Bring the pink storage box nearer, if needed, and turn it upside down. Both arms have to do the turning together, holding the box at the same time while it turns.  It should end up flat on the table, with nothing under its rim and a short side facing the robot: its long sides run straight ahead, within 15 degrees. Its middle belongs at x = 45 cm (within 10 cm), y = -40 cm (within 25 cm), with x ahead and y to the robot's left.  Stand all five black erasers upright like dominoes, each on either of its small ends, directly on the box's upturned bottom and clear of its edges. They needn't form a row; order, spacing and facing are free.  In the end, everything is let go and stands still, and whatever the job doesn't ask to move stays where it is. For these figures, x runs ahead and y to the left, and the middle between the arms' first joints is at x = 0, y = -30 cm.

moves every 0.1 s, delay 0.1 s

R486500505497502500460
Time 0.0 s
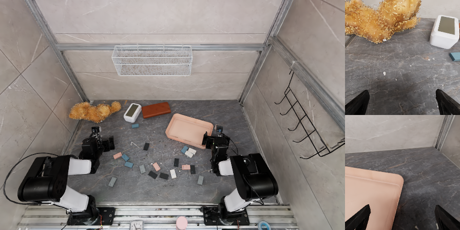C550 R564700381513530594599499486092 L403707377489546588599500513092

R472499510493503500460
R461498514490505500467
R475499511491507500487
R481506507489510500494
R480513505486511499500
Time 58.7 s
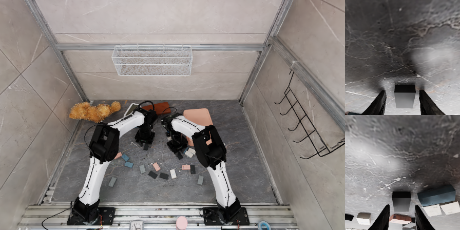C550 R513716357513597481586499551036 L463720372495599484598502481044

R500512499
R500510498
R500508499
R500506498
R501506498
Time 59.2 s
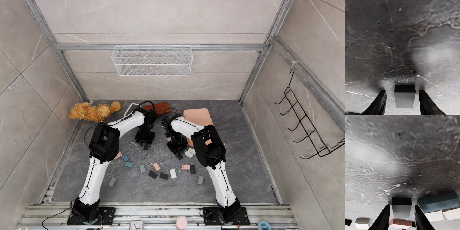C550 R513718358512597481586499551036 L463720372495599484598502481044

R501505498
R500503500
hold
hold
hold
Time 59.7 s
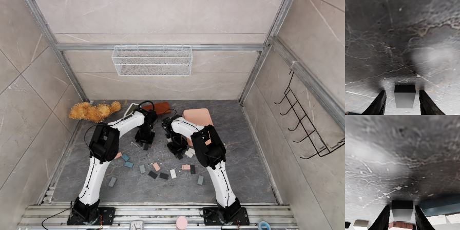C550 R513719357512597480586500551036 L463720372495599484598502481044

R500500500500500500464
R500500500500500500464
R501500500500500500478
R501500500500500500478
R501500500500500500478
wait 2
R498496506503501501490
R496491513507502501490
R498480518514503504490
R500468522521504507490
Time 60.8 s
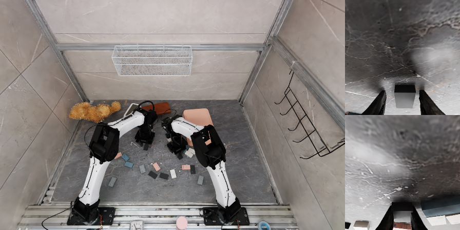C550 R513720357512597481586500551023 L463720372495599484598502481044

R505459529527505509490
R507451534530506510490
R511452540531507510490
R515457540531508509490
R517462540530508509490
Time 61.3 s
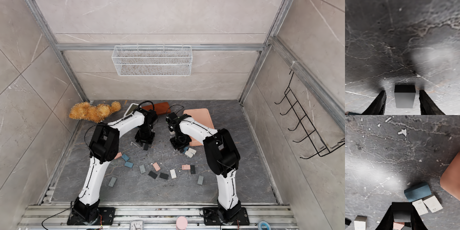C550 R516710364501600506588496548024 L463720372495599484598502481044

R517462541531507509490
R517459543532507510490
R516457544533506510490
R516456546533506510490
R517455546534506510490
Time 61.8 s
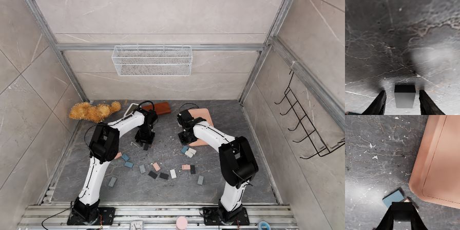C550 R525703373494594533592492538024 L463720372495599484598502481044

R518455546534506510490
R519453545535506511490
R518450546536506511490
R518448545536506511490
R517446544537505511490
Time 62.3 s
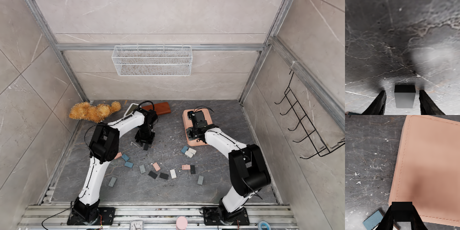C550 R534698384490580560596491528024 L463720372495599484598502481044

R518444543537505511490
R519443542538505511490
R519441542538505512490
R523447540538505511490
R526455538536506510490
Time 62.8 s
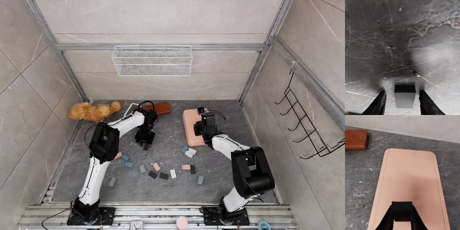C550 R544693395490557581598493517024 L463720372495599484598502481044

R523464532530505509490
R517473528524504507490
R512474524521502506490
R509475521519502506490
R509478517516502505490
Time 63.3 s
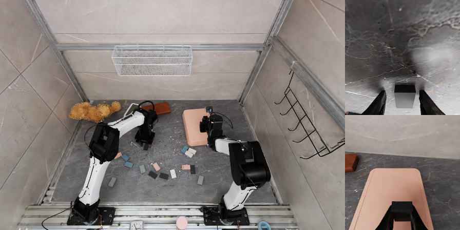C550 R552693404493539592599496510024 L463720372495599484598502481044

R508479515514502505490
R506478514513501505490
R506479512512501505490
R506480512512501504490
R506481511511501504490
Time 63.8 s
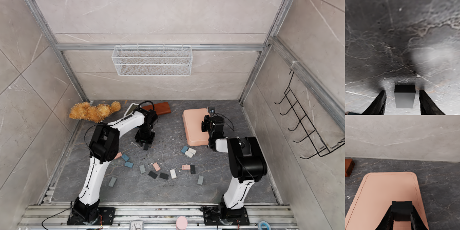C550 R555695407493534594600497508024 L463720372495599484598502481044

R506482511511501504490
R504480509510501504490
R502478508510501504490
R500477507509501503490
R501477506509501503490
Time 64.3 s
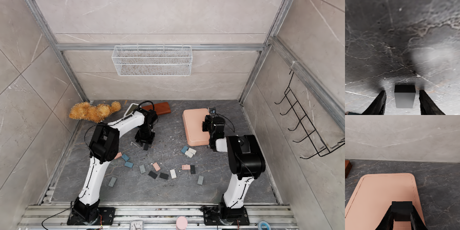C550 R557696408494531595600498507024 L463720372495599484598502481044

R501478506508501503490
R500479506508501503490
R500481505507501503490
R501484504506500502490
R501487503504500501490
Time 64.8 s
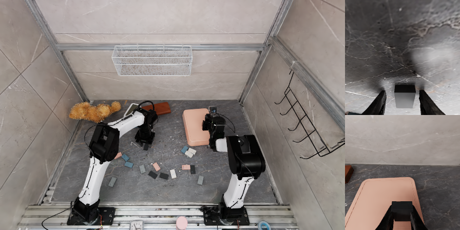C550 R556694409494527596600500506024 L463720372495599484598502481044

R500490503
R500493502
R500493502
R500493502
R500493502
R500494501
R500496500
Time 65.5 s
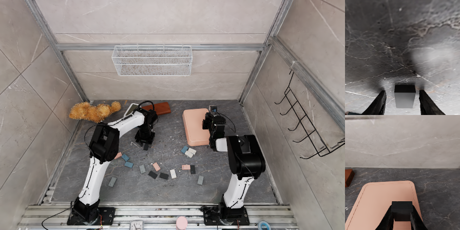C550 R556692410494525597600500506024 L463720372495599484598502481044

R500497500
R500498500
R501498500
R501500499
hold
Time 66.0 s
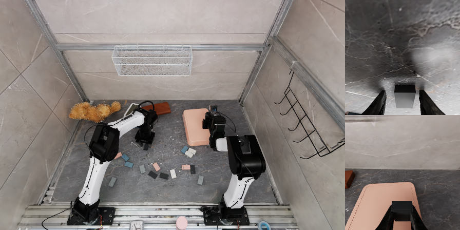C550 R557691410494524597600501506024 L463720372495599484598502481044

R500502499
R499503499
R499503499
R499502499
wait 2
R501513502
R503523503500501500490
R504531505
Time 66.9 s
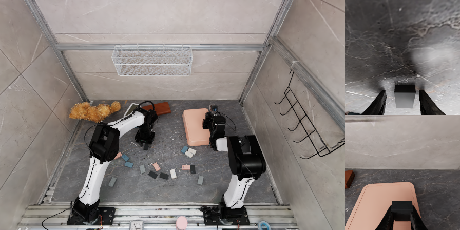C550 R557691410494524597600501506024 L463720372495599484598502481044

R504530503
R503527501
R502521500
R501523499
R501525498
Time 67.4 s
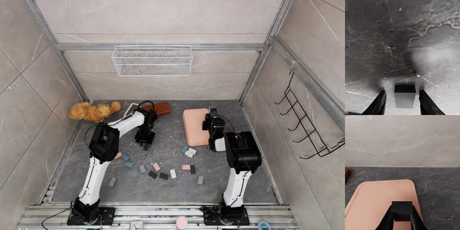C550 R557697412494523597600501506024 L463720372495599484598502481044

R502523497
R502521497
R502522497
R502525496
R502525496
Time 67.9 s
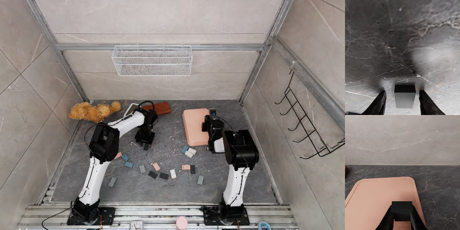C550 R557701412494522597600501506024 L463720372495599484598502481044

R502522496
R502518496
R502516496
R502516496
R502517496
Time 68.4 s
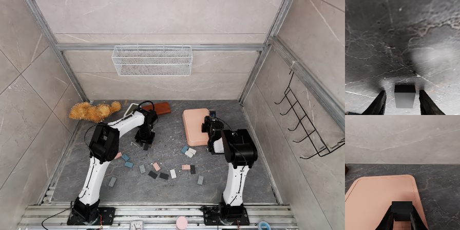C550 R557702412494522597600501506024 L463720372495599484598502481044

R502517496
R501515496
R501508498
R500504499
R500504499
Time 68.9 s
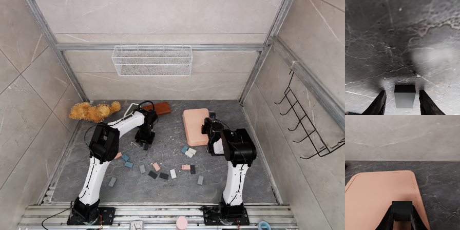C550 R557705411494523597600501506024 L463720372495599484598502481044

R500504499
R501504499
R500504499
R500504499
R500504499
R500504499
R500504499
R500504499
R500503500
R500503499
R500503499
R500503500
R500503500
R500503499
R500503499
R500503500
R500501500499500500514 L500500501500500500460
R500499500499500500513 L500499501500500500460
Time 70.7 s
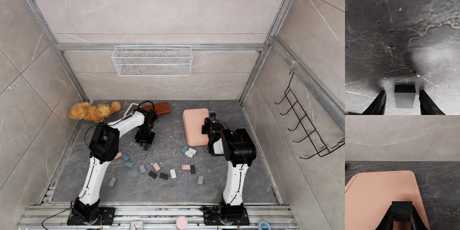C550 R557705411494523597600501506024 L463720372496599484598501481034

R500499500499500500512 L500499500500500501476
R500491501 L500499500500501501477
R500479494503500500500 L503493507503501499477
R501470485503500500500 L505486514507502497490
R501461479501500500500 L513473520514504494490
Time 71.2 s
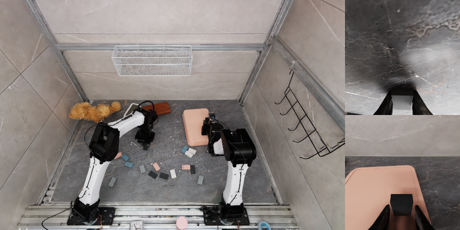C550 R558708409494528596600501506036 L463720373496599485598501481024

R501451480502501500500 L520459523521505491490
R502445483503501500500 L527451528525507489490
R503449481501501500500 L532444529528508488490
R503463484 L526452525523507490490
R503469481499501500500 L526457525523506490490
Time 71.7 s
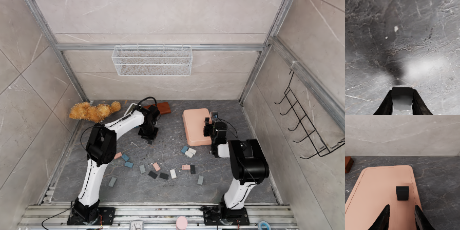C550 R558697400494533594600501506036 L471713380506600504597495477024

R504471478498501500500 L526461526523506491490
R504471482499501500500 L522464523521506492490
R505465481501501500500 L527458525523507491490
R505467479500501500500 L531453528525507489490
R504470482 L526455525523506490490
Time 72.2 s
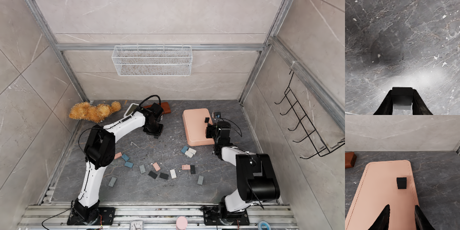C550 R559692392495542591600501505036 L480708387515596522595492470024

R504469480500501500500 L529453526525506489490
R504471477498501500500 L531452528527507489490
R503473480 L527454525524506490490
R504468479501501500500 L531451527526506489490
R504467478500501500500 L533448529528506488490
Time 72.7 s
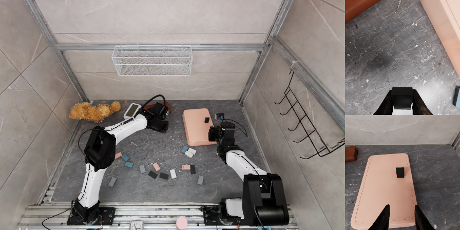C550 R561687382496549587600501504036 L490704394526588539592490462024

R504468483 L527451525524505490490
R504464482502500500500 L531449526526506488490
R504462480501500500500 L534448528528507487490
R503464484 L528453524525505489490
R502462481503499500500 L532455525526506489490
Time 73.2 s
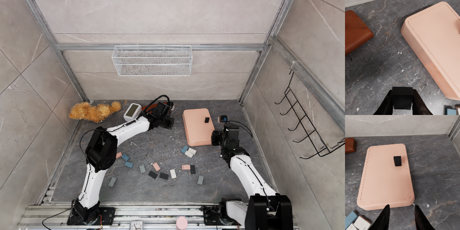C550 R563684373498557582600501502036 L501697401538574555588489454024

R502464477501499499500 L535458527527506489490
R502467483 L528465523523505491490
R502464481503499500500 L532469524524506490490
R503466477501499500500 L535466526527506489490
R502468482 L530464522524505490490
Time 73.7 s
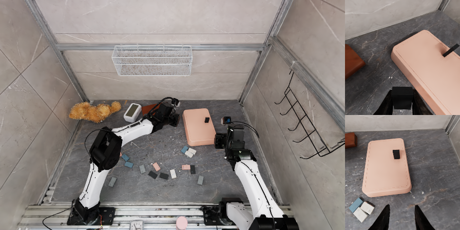C550 R564679364499563578600501501036 L511692408548557566584491447024

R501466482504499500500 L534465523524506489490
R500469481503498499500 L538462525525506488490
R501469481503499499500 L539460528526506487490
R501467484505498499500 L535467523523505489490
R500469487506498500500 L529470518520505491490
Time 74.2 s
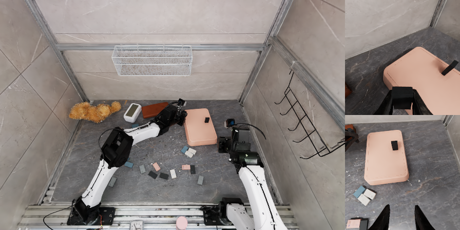C550 R566675355500568573600501500036 L522695417556540573581495441024

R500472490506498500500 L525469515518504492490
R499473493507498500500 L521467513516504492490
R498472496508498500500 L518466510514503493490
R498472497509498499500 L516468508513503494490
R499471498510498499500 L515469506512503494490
